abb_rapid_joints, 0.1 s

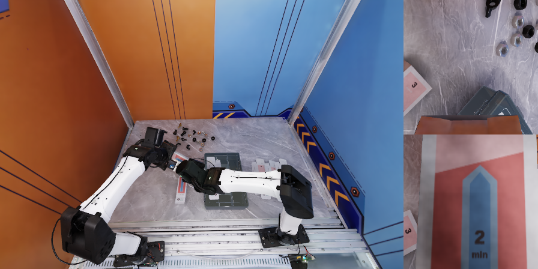R joints 64 102 75 -15 38 -19, 299 74 182, 81 25 -53, 57 -51 64, 48. L joints -22 81 72 -43 4 -74, 346 156 208, 53 -28 -80, 61 -53 59, 67. Camera -123 35 847, 67 -4 -74, -10 -99 -3
T_ROB_R: MoveAbsJ [64.2,101.7,74.8,-14.6,38.3,-19.5], vmax, fine, tool0;
T_ROB_R: g_MoveTo 48.0;
T_ROB_L: MoveAbsJ [-21.8,81.5,72.0,-42.9,4.2,-74.1], vmax, fine, tool0;
T_ROB_L: g_MoveTo 67.3;

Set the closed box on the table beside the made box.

T_ROB_R: g_MoveTo 36.5;
T_ROB_L: g_MoveTo 36.1;
